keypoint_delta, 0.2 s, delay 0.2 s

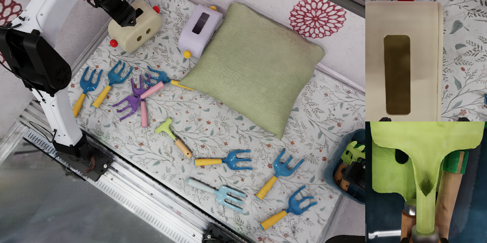R 586 714 -39, 20 97 13, 85 -10 -52, 23. L -191 598 492, 24 95 21, 69 -1 -73, 55. Camera 756, 0 98 20, 100 0 0

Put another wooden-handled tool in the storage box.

R498501503519498491480503516 L500500500503500497497500503
